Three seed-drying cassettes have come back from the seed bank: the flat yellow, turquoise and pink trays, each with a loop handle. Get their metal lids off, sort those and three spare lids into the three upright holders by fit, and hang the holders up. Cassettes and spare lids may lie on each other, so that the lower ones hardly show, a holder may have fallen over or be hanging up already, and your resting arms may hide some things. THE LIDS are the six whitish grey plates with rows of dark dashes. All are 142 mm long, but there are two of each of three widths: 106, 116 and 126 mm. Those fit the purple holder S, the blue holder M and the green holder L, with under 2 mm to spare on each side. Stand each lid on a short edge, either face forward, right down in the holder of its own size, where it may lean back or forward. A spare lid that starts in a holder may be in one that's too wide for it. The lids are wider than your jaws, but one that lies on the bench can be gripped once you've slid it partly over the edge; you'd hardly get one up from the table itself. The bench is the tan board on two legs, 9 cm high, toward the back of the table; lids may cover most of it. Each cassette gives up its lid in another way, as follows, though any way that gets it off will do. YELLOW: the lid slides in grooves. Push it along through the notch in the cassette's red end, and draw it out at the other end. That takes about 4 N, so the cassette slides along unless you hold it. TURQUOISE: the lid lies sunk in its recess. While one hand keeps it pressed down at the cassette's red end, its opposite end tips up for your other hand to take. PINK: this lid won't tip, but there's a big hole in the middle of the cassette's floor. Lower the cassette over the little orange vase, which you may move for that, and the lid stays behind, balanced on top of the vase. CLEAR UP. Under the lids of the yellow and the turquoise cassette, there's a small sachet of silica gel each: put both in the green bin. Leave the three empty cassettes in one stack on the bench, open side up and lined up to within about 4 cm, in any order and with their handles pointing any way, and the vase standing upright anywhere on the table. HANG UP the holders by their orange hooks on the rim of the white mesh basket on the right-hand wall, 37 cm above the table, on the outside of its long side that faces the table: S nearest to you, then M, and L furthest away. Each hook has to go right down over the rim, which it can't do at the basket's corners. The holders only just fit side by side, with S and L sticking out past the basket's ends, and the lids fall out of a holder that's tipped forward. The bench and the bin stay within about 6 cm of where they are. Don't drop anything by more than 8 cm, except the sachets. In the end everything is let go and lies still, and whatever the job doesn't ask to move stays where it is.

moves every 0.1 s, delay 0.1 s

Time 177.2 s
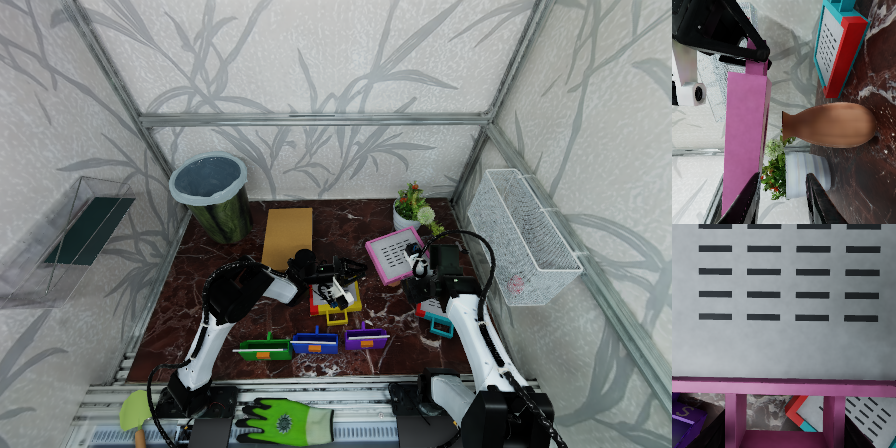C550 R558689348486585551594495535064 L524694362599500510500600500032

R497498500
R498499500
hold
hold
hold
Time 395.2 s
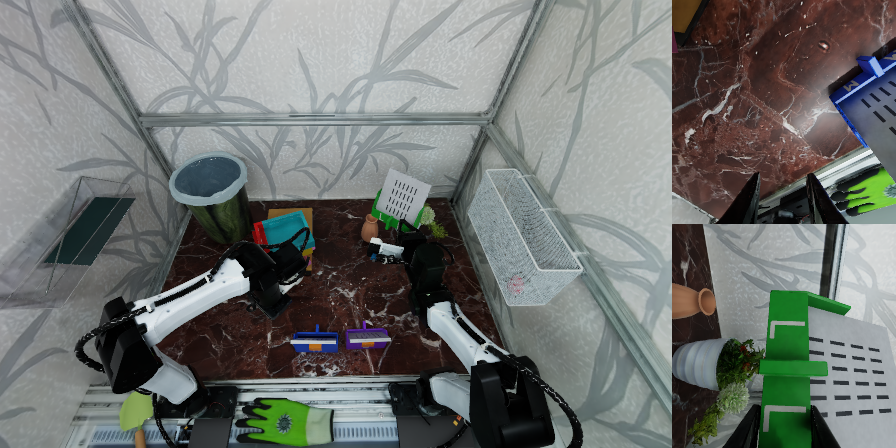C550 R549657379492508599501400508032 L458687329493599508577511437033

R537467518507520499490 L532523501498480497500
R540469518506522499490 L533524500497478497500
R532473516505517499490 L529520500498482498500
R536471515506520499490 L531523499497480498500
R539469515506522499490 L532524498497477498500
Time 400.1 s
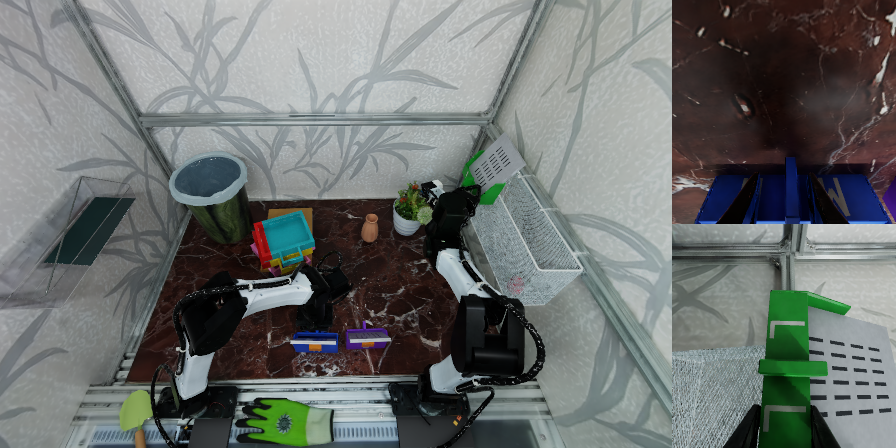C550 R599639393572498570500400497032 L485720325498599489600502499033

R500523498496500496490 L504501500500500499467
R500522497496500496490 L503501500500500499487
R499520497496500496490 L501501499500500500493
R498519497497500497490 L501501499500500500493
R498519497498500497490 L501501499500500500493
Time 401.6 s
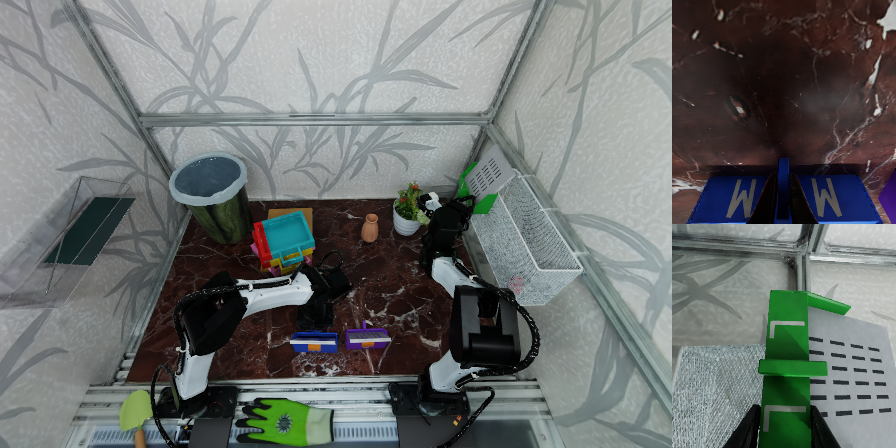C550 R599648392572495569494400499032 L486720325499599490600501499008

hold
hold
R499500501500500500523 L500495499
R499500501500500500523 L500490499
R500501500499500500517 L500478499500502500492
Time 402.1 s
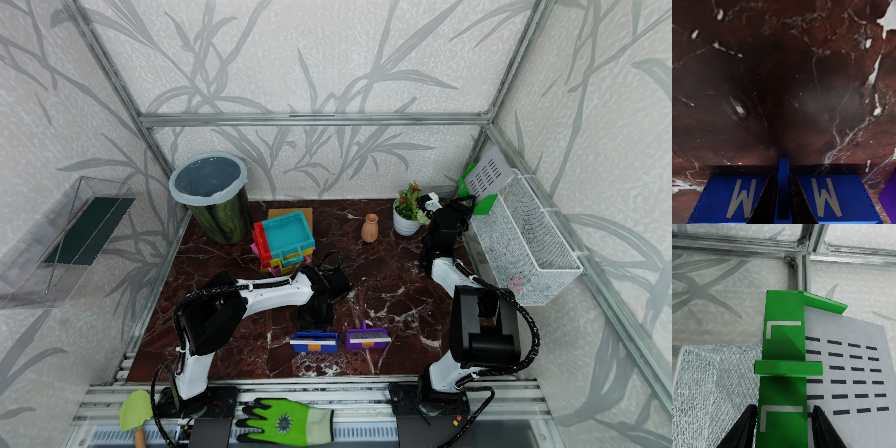C550 R599647392572493569493400498045 L486720325499599490600501499008

R500507501496500500500 L499465499500504500492
R500509501495500501500 L496459502500510500492
R500509501495500501500 L494456506501516499492
R500509501495500501500 L490460506501522498492
R500507501496500501500 L487463506501525498492
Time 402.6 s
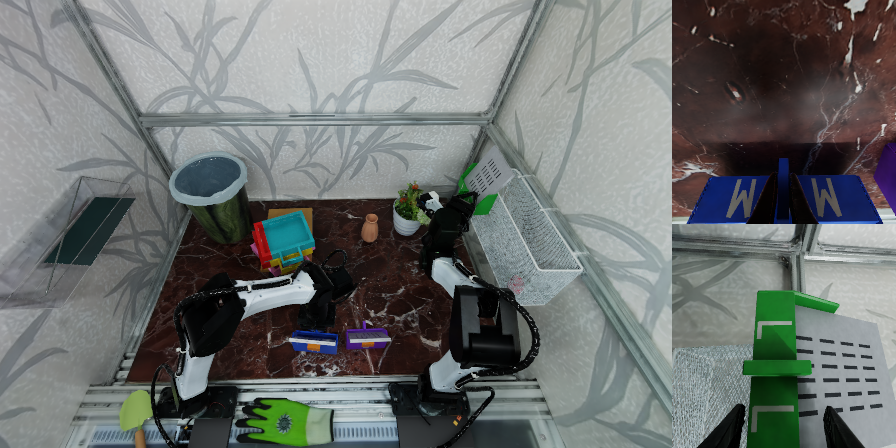C550 R599647392572493570493400497054 L486715324496599489599503489008

R500504500 L487464505501527497492
L489462506502528496492
L490460506502528495492
R500497500 L490460506502529495492
R500496500 L490461506502529495492
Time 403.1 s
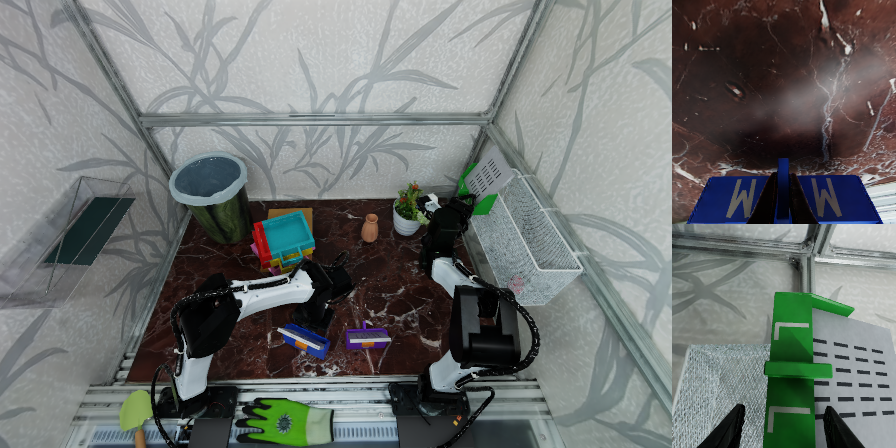C550 R599649392572496570493400501054 L483712323491599489591504459008

R500496500 L490462505502529495492
R500496500 L489462505502529496492
R500496500 L489462505502529496492
R500496500 L488462506502529496492
R500496500 L488462506503529496492
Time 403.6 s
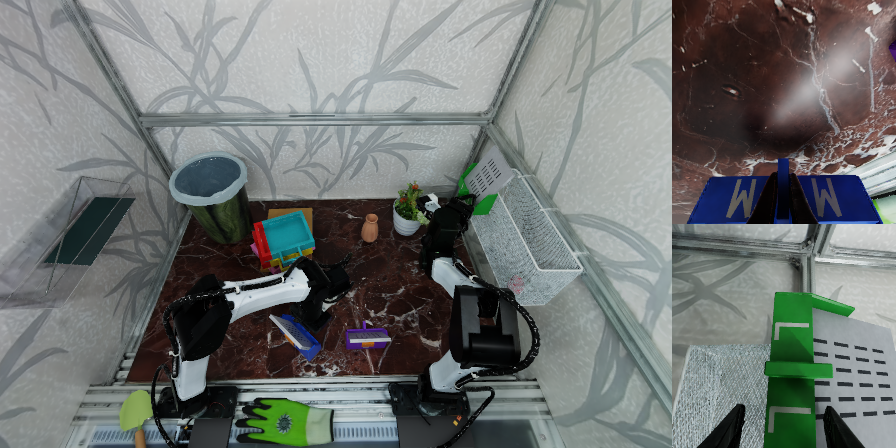C550 R599649392572496570494400501054 L481709323489599491572501431008

R500496500 L488462506503529496492
R500497499 L487462506503529496492
R500498499 L486463506502528496492
L486464505502529497492
R500498499 L486465504502529497492
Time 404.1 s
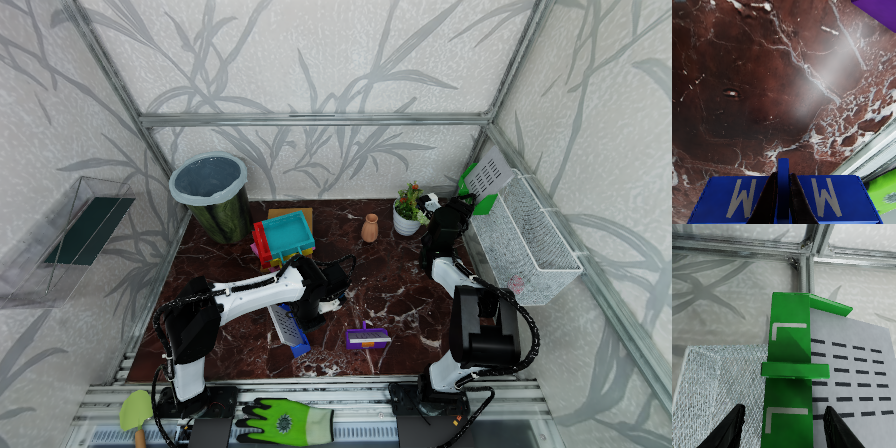C550 R599649392572496570494400501054 L479704323489599494545500411008

L485465504502529497492
L485465504502529497492
L484466503502529497492
L484467503503529498492
L483468503503529498492
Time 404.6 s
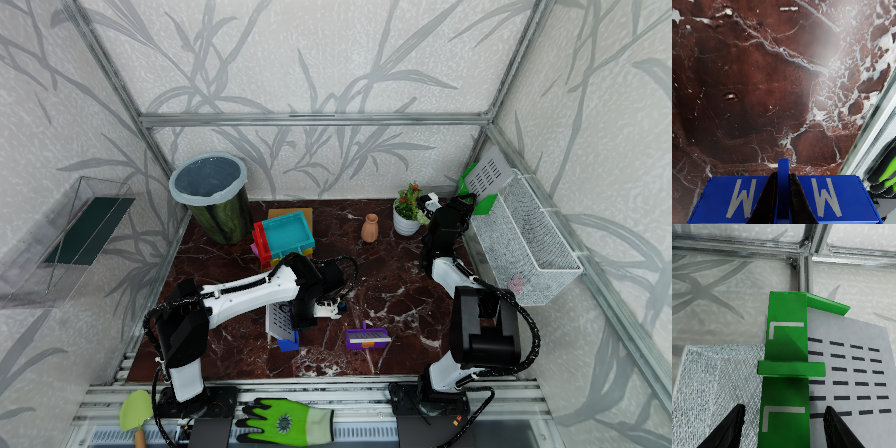C550 R599648392572496570494400500054 L477700323489599497513498401008

L482469502502529499492
L482470501502529499492
L481471501502529499492
L481471501502529499492
L480471501502529499492
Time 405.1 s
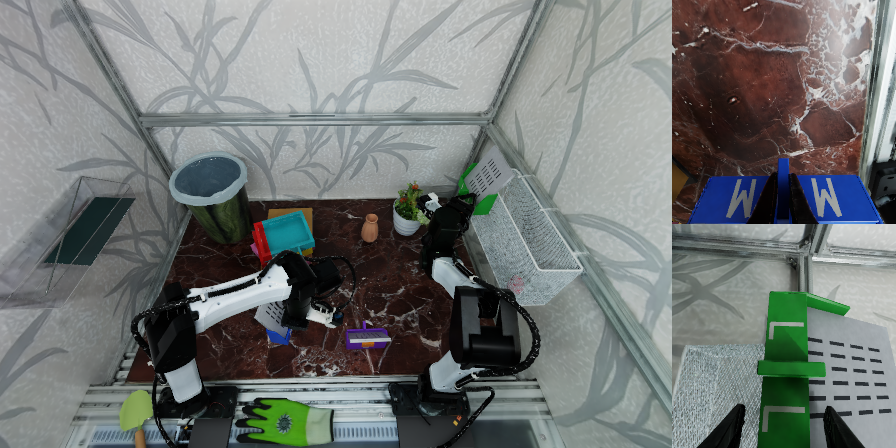C550 R599648392572496570494400500054 L475695323490599500479498402008

L480472501502529499492
L480473501502529499492
L480473501502529500492
L480473501503529499492
L480473501503529499492
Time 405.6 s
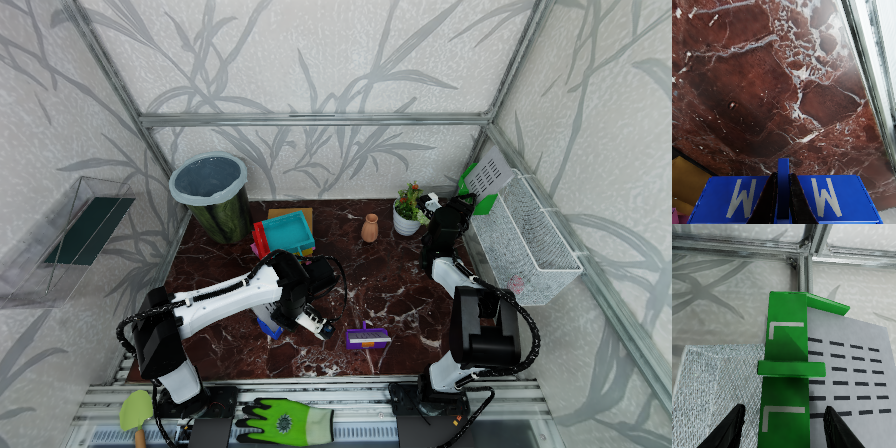C550 R599648392572496570494400500054 L472691322491600502447497415008

L480473501503529499492
L481473502503529499492
L481474502503529499492
L480474502503529499492
L480474502503528499492
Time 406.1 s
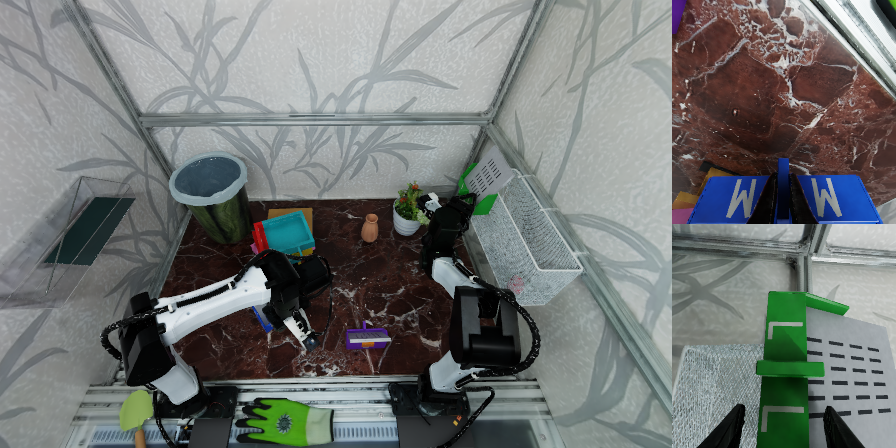C550 R599648392572496570494400500054 L469687321493600505422498438008

L480475502503527499492
L482478503503521499492
L483479502503518499492
L484479503503517498492
L484479502504515498492
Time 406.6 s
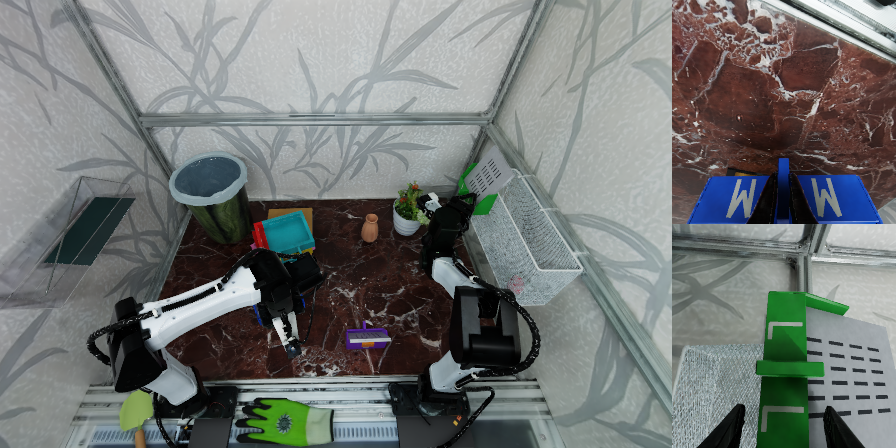C550 R599648392572496570494400500054 L467684320495600506407497462008

L484478503504513497492
L484478502504512497492
L486481503504508498492
L488483503504505498492
L489485503503503498492
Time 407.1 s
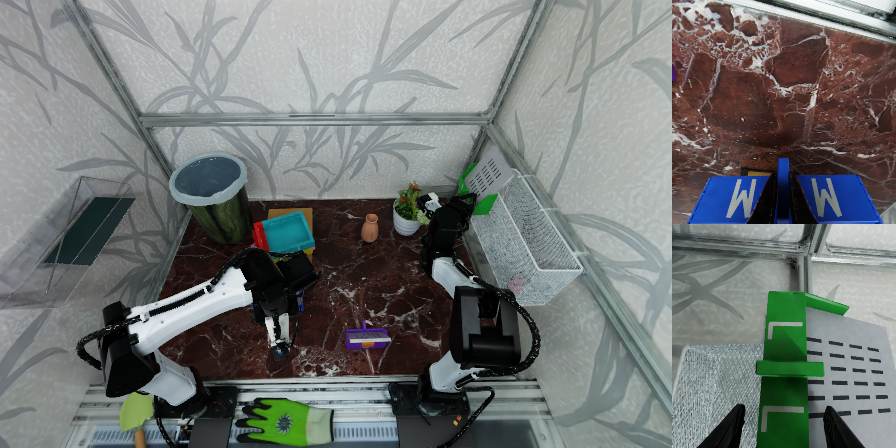C550 R599648392572496570494400500054 L465682320497600507403498476008

L489485504503501498492
L489485504503501498492
L490485504503500498492
L492486503503500498492
L495490502503500498492
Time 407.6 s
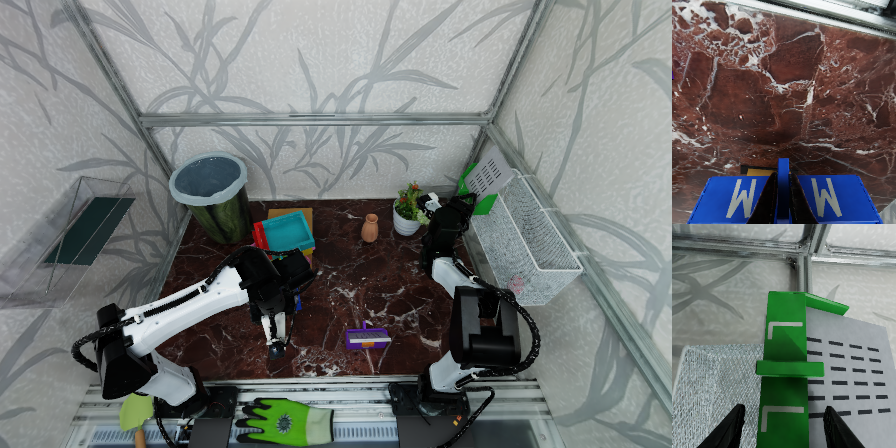C550 R599648392572496570494400500054 L463680320497600508403499477008

L499494502
L501497503
L502499502
L503499502
L503499502
L503499502
L503499502
L503499502
L502500501
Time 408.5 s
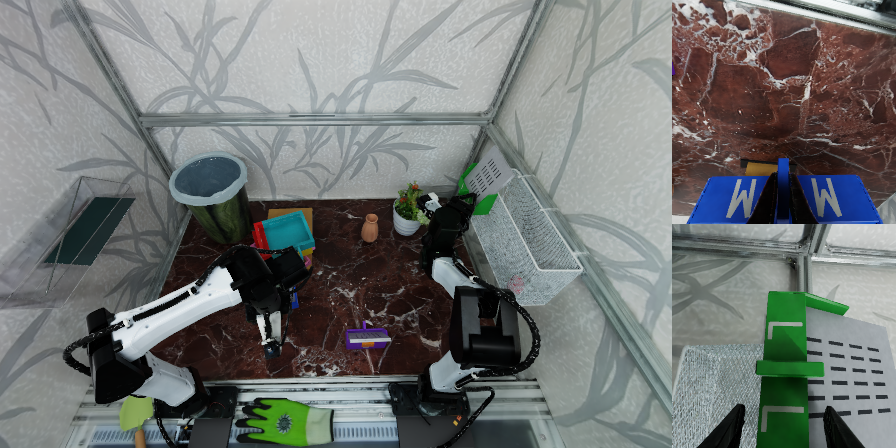C550 R599648392572496570494400500054 L462678320498599510403500478008

L502500501
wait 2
R498501496500501500500
R496501492500502500500
R488502486
R480502482
R470503481500497499500
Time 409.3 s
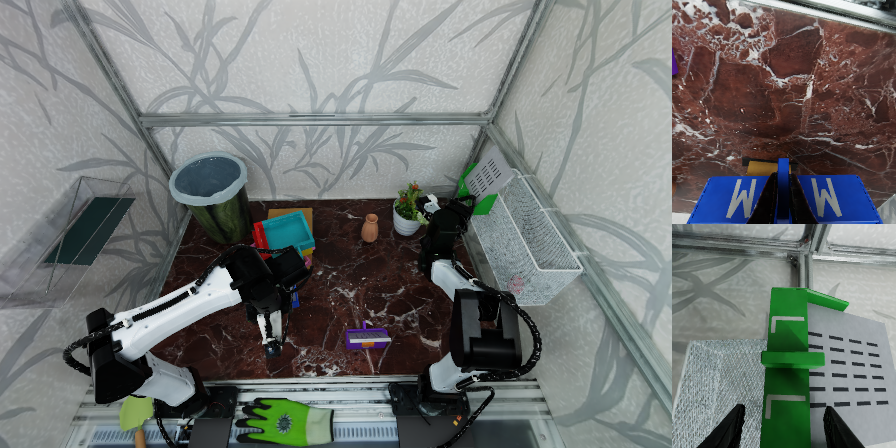C550 R597649390572496569494400500054 L462677321499599511403501478008

R465503481499493498500
R463506480499490497500
R461506480499489497500
R466507483499490497500
R464507485499489497500
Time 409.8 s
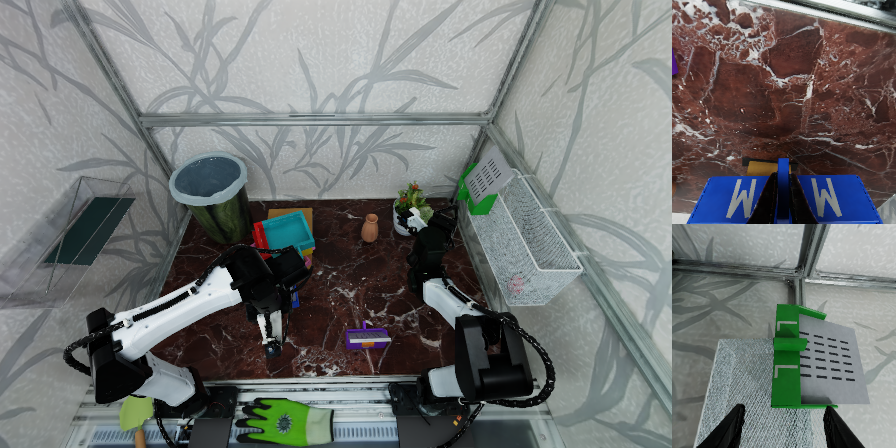C550 R583650382563495578492400500054 L462678321499599511403501478008

R463509485499488497500
R464509486499488497500
R462510486499488497500
R461509485499487497500
R463510486499488497500
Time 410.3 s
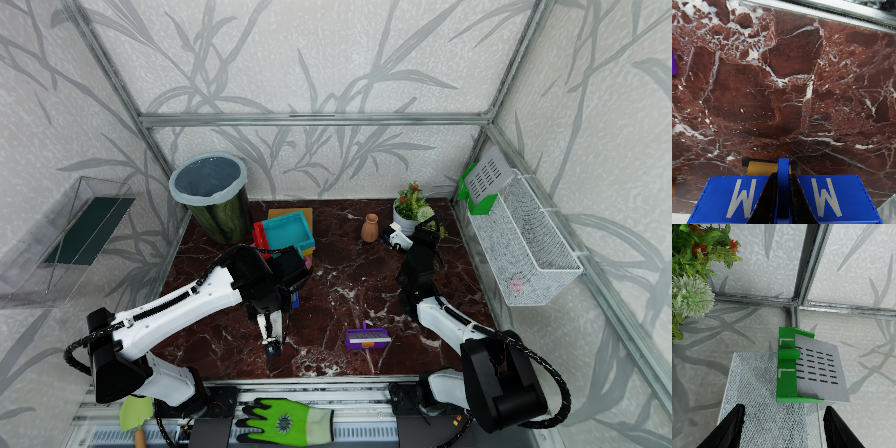C550 R568653375549493587489401498054 L462678321499599511403501478008

R463510485499488497500
R462511485499487497500
R464512485498488497500
R465512484498488497500
R464511484498488497500
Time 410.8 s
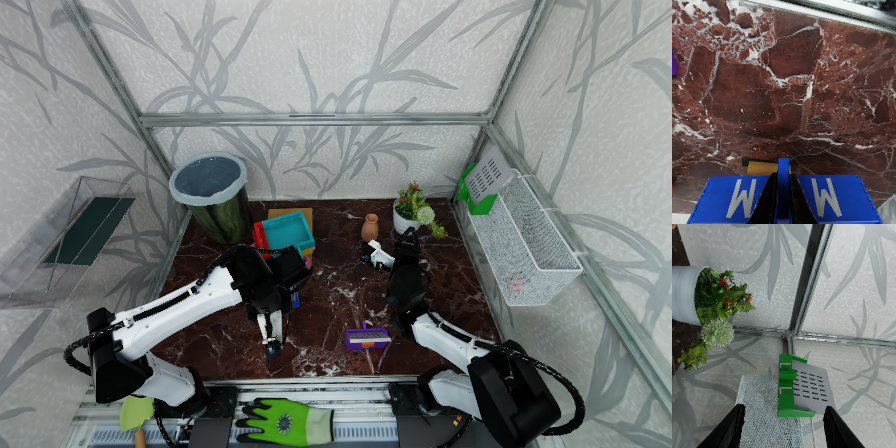C550 R552657368531493595487401497054 L462678321499599511403501477008

R466512484498489497500
R466513484498489497500
R466513483498489497500
R468512483498490498500
R467511482499489498500
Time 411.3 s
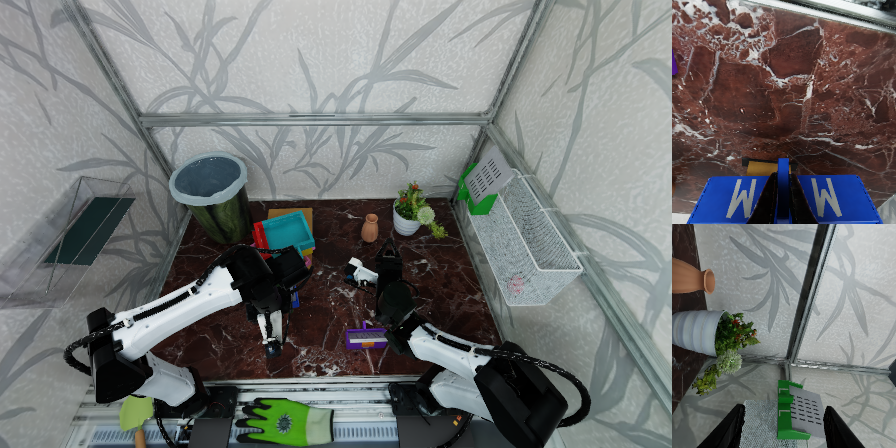C550 R536660361512493599485401495054 L462678321499599511403501477008

R466512481499489498500
R468512482499490497500
R466513482498490497500
R465515482498489496500
R467516483498490495500
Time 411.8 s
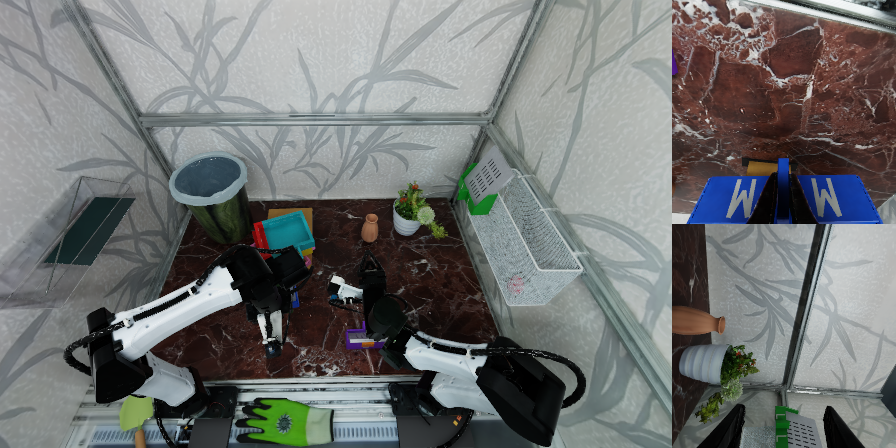C550 R522662353494493600486401492054 L462678321499599511403501477008

R467516482498489495500
R465515481498489494500
R465514481499489495500
R464515480499489495500
R464515479499489495500
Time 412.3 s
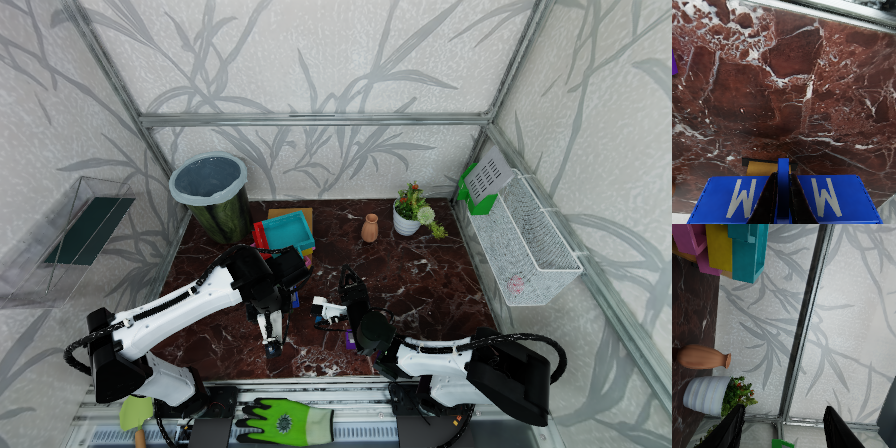C550 R507666345476495597484402490054 L462678321499599511403501477008

R465512479499489496500
R466511477499488498500
R465511476499487499500
R465510476499487500500
R465511473497485502500
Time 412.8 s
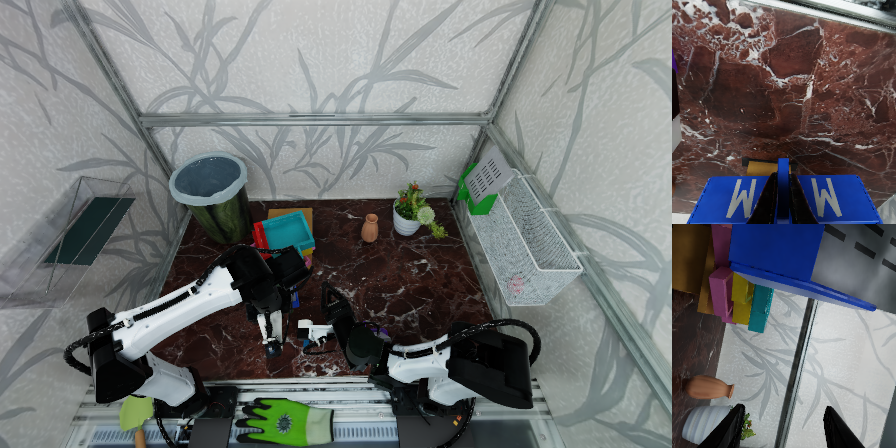C550 R494671335459497591481402489054 L462678321499599511403501477008

R465510470496484505500
R469508472496485506500
R471509475495484506500
R475508479494485507500
R477508480493485507500
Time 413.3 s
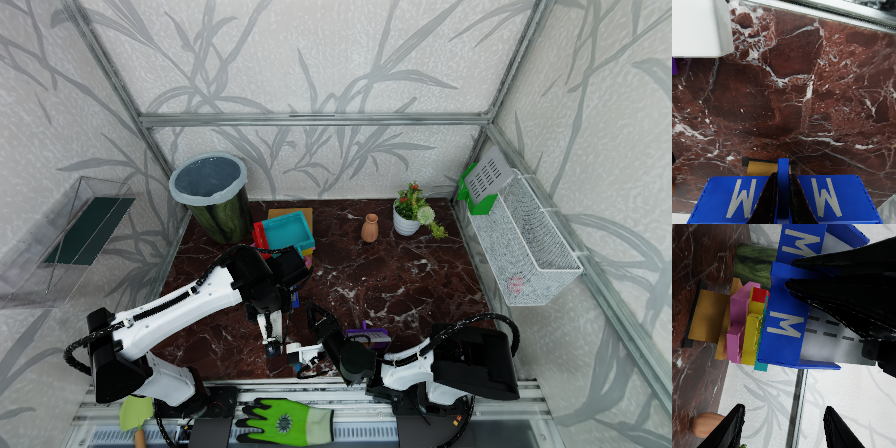C550 R484675325442499582487401489054 L462678321499599511403501477008

R481508483494488505500
R482509489494488504500
R482509493493489504500
R482509496493489504500
R486507498494492503500
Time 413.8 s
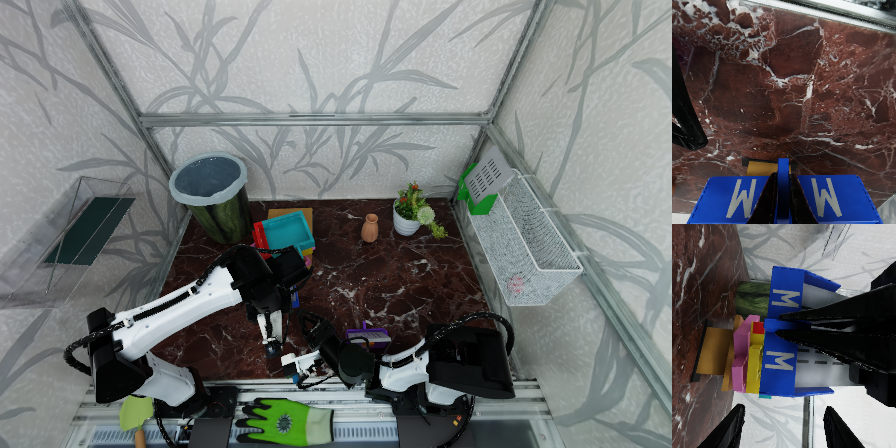C550 R478676320431499572495400494054 L462678321499599511403501477008

R488505502495494502500
R490503505496496502500
R490502508496497502500
R490502509497498502500
R490503506497498501500
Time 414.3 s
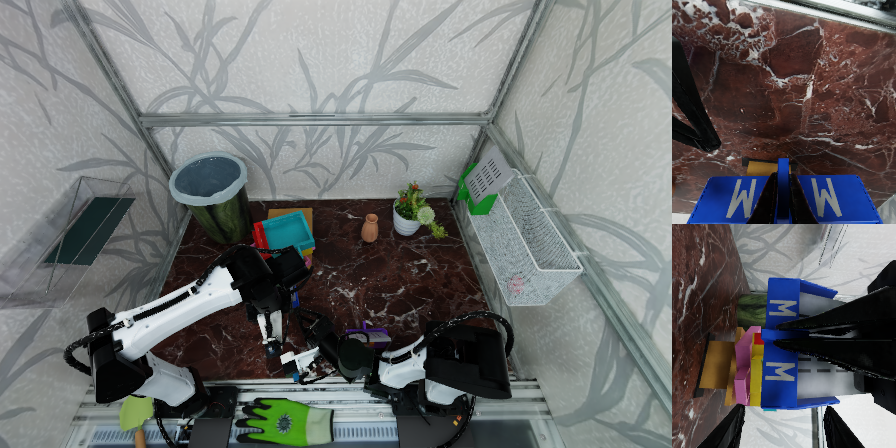C550 R476676321427499568500400499054 L462678321499599511403501477008

R492505503
R493503501
R494503502
R494503502
R494503502
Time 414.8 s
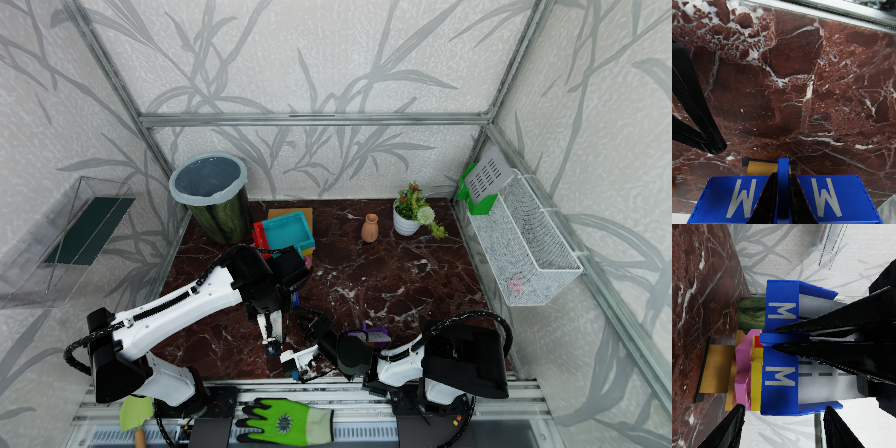C550 R475676322426499567500400500054 L462678321499599511403501477008

R496504502
R498504502
R499504501
R499502501
hold
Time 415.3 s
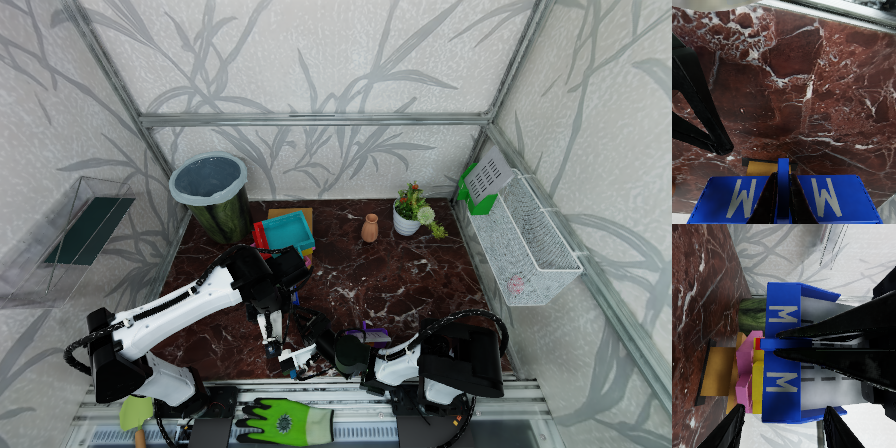C550 R474677322426500567501400501054 L462678321499599511403501477008

hold
hold
hold
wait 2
R498499501501499500500
R495499502
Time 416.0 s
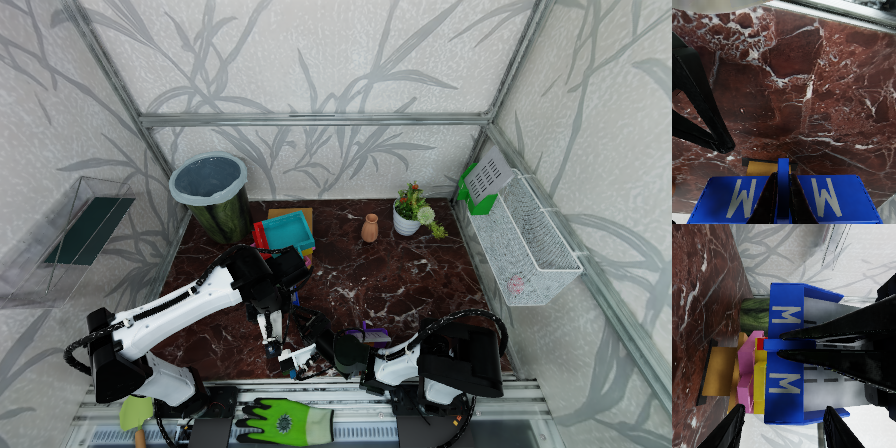C550 R474677322426501567500400501054 L462678321499599511403501477008

R491499506
R487499509501498500500
R486500512
R487500513
R490500510501499500500
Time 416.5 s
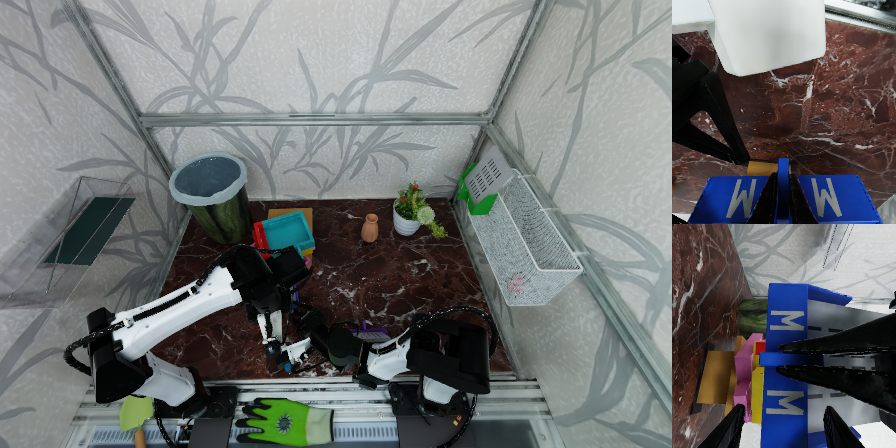C550 R470678326426501567499400501054 L462678321499599511403501477008

R493499508501500500500
R496499503
R498500501
R499500500501500500464
R500500500501500500464
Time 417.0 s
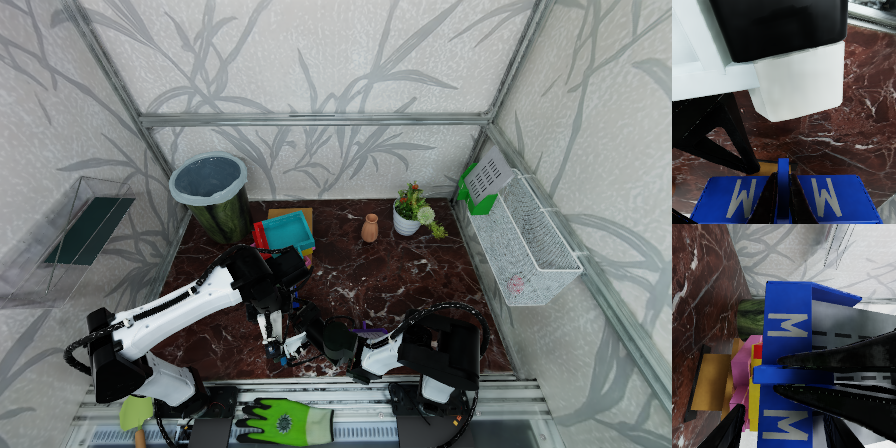C550 R468678329426501567500400501046 L462678321499599511403501477008

R500501500501500500481
R501500501501501500487
R501500501501501500487
R502500501501501500487
L500500499499501500515
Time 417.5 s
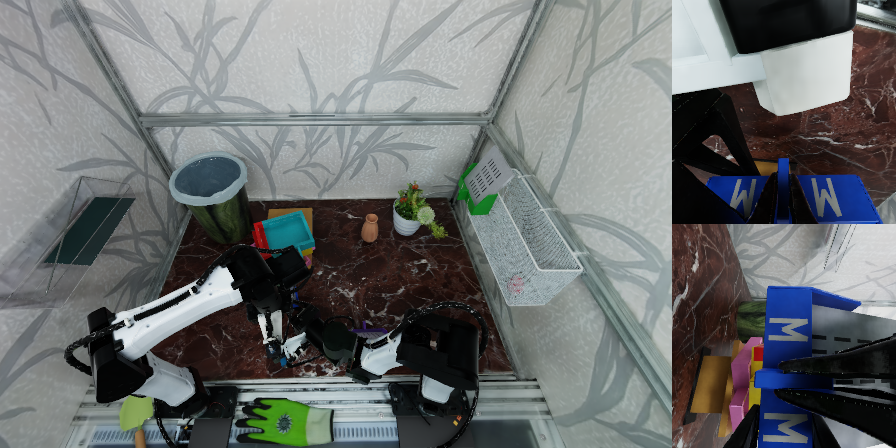C550 R467678329425501566500400501032 L462678321498599511403501477008

L500500499499501500515
L500500499499501500512
R502492500 L499502498
R502488500501500504490 L499502498
R502488500501500504490 L498502498
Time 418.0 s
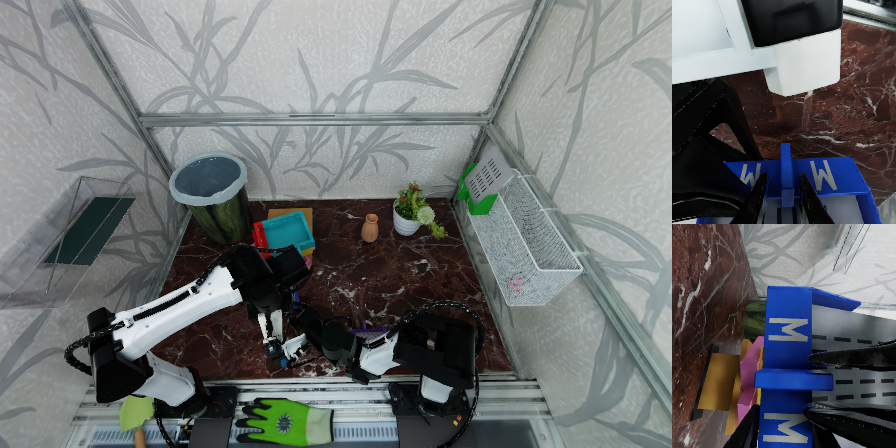C550 R467681329425504566495400501032 L463677321499599511403501477022

R501488499501500505490 L498496498
R501489499501500504490 L498491497
R501489499501500504490 L496481493499499501500
R501489499501500504490 L495475489
R500492499501500504490 L485482481
R500496499 L479492475
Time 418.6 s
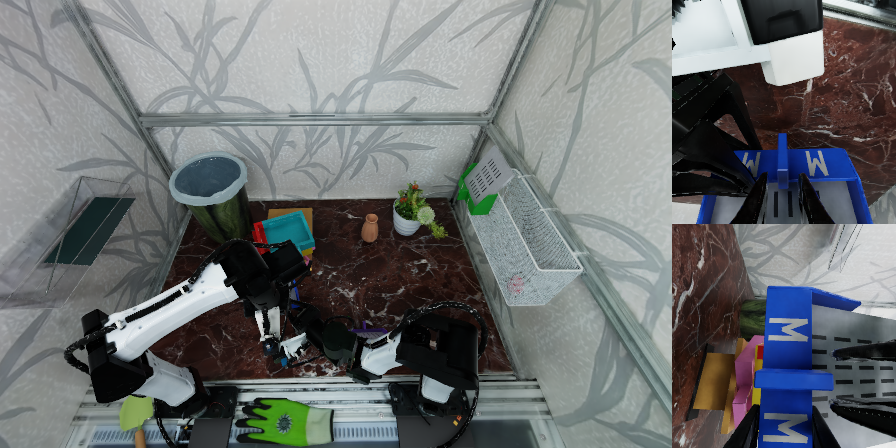C550 R468679329425502567498400500032 L462671321500599512402502478022

L475499473498498502500
R499502500 L477503476498497502500
R499504500 L482506481498498502500
R499504500 L486508485498498502500
R499504500 L488508486499498502500
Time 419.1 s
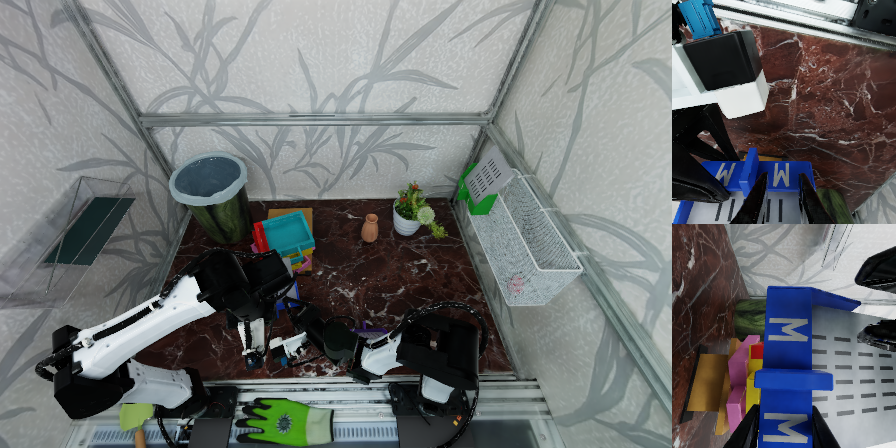C550 R468677329426499567500400499032 L456669313500599512402503478022

R499504500 L489507488
R499504500 L490506489
R499503500 L490506490
R499503500 L490506490498499502500
R499503500 L491506491
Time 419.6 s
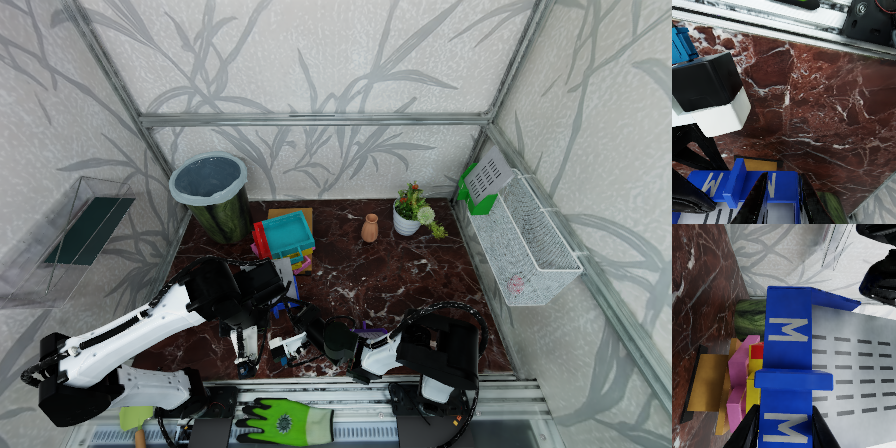C550 R468677329426500567500400499032 L453670310500599512402503479022

R500503500 L492506493
L494506494
L495506495
L496505495
L496505495
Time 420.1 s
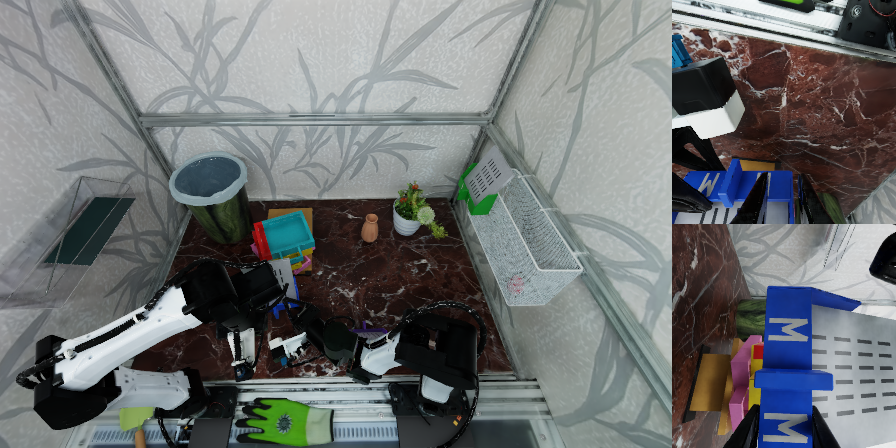C550 R468678329426500567500400500032 L452670309500599512402503479022

L496505495
L497504496
L498502498
hold
R510497506500506499490
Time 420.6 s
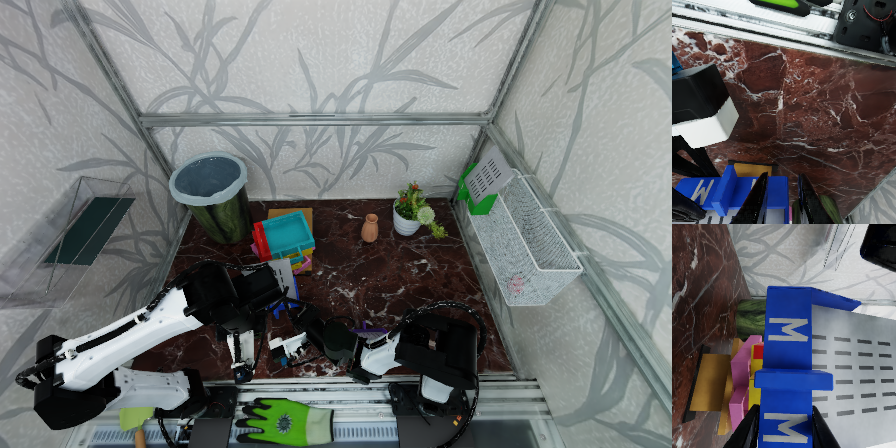C550 R468678329426500567500400500032 L451671308498599511402501478022

R521495512500511499490
R533491517500516499490 L502501501500496499500
R541485519500518499490 L505501502500491499500
R543483521500519499490 L507502503501489499500
R544485520500520499490 L512503504500485499500
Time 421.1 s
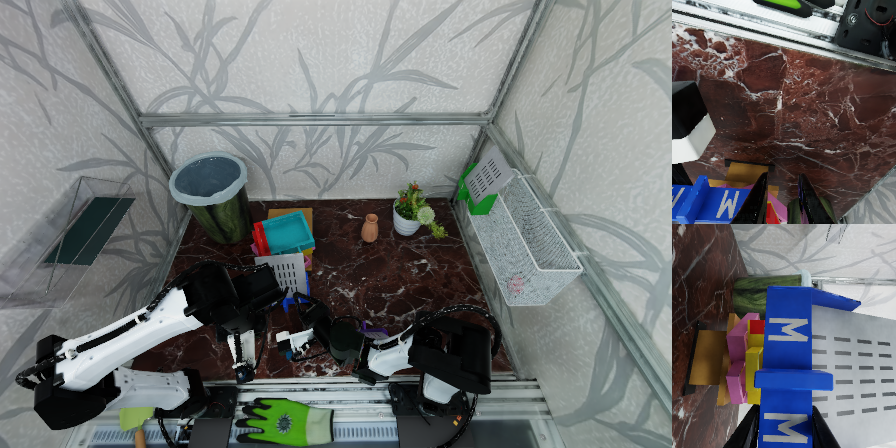C550 R476675333435499576500400500032 L451672308498599511404501473022

R545490519500520497490 L516505507500483499500
R543496517499518495490 L518504509501482498500
R544496517499519495490 L522502510502481496500
R544494517499519495490 L524500511502481495500
R541495515499518494490 L525500511502482495500
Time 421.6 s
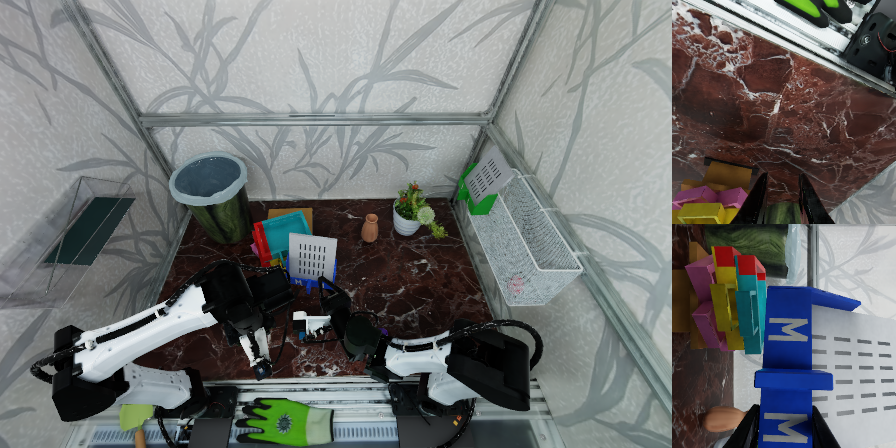C550 R493668340456497590504400498032 L454675308494599508411498455022

R543495515498518494490 L525501511502481496500
R544496514498518493490 L526501510502481496500
R541499513498517493490 L525500510502482495500
R542499512497517492490 L525501511502481495500
R542500511497518492490 L525501510502481495500
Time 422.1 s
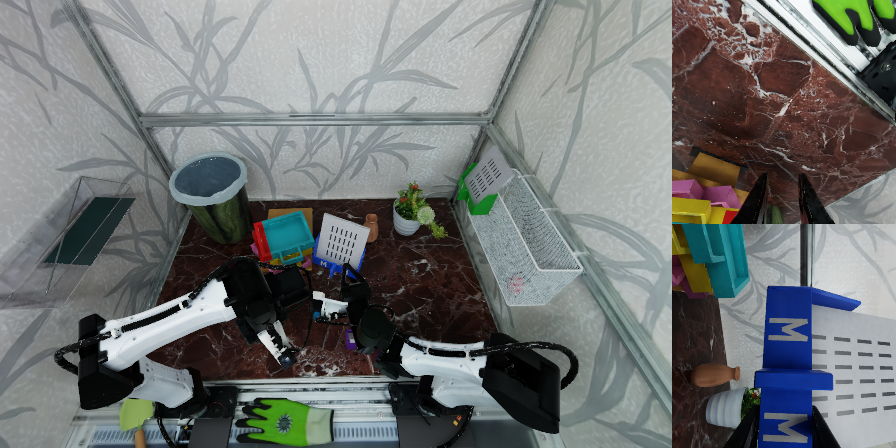C550 R509661346477495597506400496032 L459677311492599508423499436022

R540499510496517492490 L526501510502482495500
R541497510497517493490 L526502509502482495500
R541496510496517493490 L527502509502481495500
R538494509496516494490 L526502509501482495500
R539491508496516494490 L527503510501481495512
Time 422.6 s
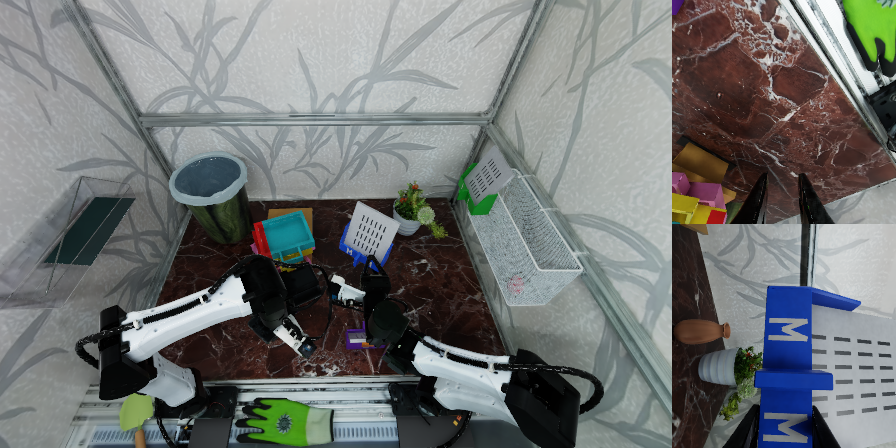C550 R525658350500496600505400496032 L465679313491599507439500421022

R539488508497517495490 L526503510501481495512
R537485508497516496490 L525503509501482495506
R537483507497516496490 L526503509501482495500
R538483507497516496490 L527503508502481495500
R536484506497515496490 L526503508502482496500
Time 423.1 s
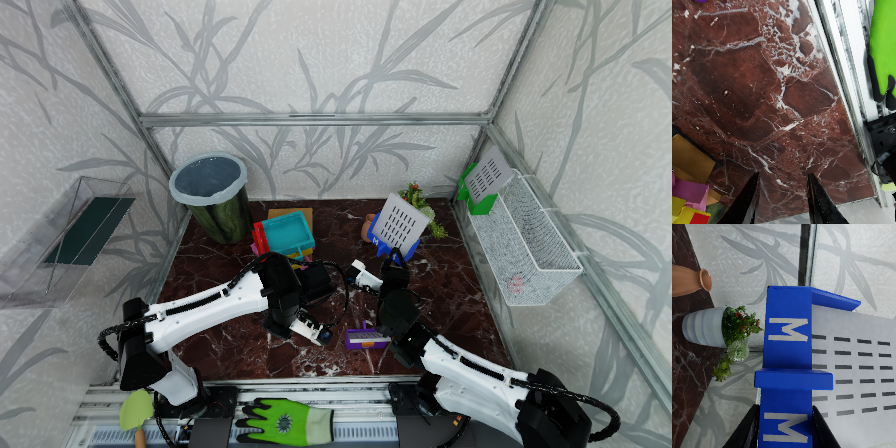C550 R541654353523496597503400496032 L471681315491599505458501409033

R538484505497516496490 L526504509502481496500
R539483504496516496490 L526504509501481496500
R537483503496515497490 L525504509501482495500
R538482502496515497490 L526504509501482495500
R538483502496515497490 L526504509501481496500
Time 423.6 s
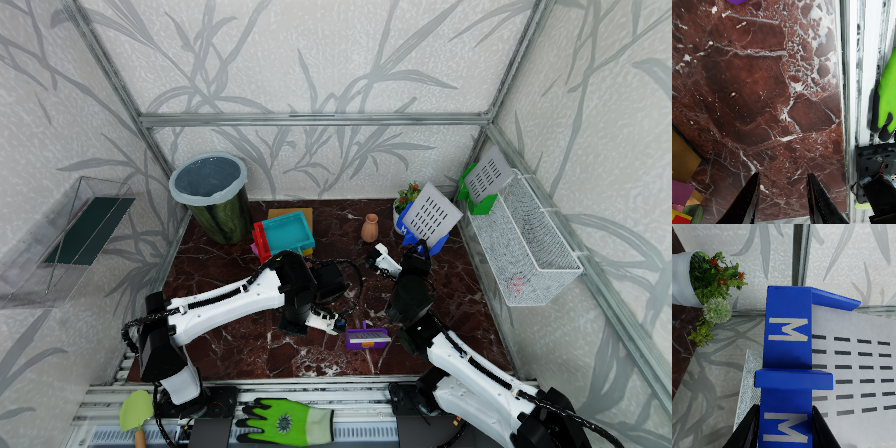C550 R557649355544496590503400495032 L477683317490599504480502402033

R537485502496514498490 L526504509502482496500
R538484501496515498490 L525505509502482496500
R538484502495515498490 L524505508501481496500
R535486502495514499490 L524504509501482496500
R537488504494514499490 L525505509501482496500
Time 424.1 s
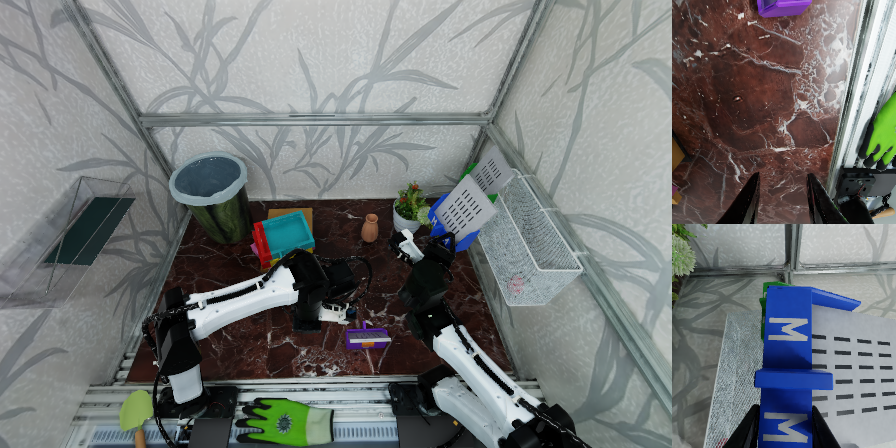C550 R574642356563496577502400494032 L483686318490600502502503400033

R538490505494514499490 L525506509502481496500
R538491506494513499490 L524506509502482496500
R537493508494512500490 L526507509502480496500
R536493509494512500490 L529508510502477496500
R523495509495507500490 L531509511502475496500
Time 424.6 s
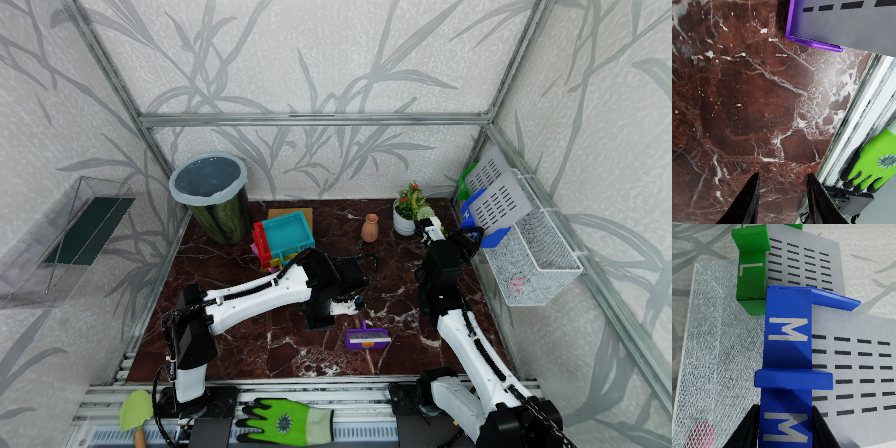C550 R591639357580499560501400496032 L489688320491600501525504403033

R510496506495502500490 L532510511501473496500
R500497504496498500490 L530510511501473496500
R498496503497497500490 L530510510502472496500
R498495503497498500490 L528511509502472496500
R498495503497498500490 L529512509502472496500
